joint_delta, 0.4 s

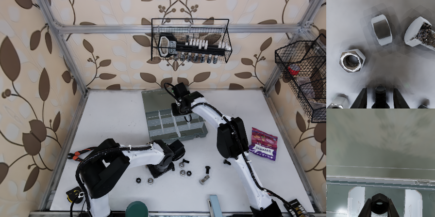R joints 30 150 135 -48 5 17, 536 -9 49, 45 17 -88, 23 -97 -7, 20. L joints -52 104 60 -46 -12 -85, 217 89 17, 16 12 -98, 55 -84 -1, 34. Camera -132 54 889, 63 2 -77, 1 -100 -1

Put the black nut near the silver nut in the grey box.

R501495504491502501515 L488503501498500487499
